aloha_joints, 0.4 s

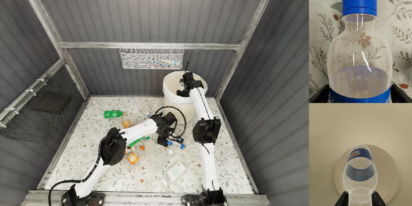R joints 6 144 153 -70 -4 1, 581 -230 161, 47 12 -87, 13 -99 -7, 24. L joints -50 143 124 -54 12 68, 325 -141 27, 2 -35 -94, -86 47 -19, 75. Camera -62 -59 809, 68 2 -74, 2 -100 -1
[-0.877, 2.490, 2.157, -0.940, 0.205, 1.184, 0.81, 0.101, 2.520, 2.676, -1.216, -0.072, 0.017, 0.26]

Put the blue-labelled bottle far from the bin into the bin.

[-0.878, 2.491, 2.157, -0.940, 0.200, 1.183, 0.76, 0.105, 2.520, 2.676, -1.216, -0.070, 0.016, 0.00]
